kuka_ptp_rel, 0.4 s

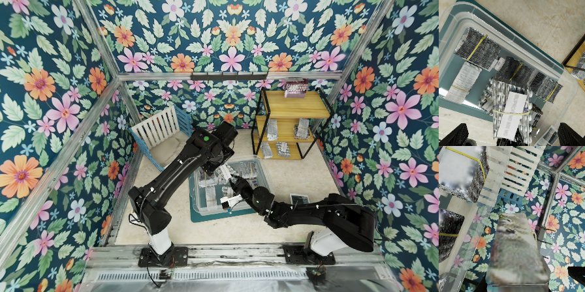R joints 57 87 29 54 20 -108, 276 16 180, 79 60 -9, -14 33 93, 34. L joints -43 100 114 -83 -10 -82, 301 74 266, 37 -10 -92, 60 -74 32, 87. Camera -120 73 885, 63 -1 -77, -1 -100 0

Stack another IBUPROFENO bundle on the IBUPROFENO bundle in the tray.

R: PTP_REL {A1 -0.05, A2 0.16, A3 0.06, A4 0.37, A5 -0.17, A6 0.00}
R: GRIP(14.3)
L: PTP_REL {A1 -0.06, A2 -0.07, A3 -0.17, A4 0.06, A5 -0.01, A6 -0.04}
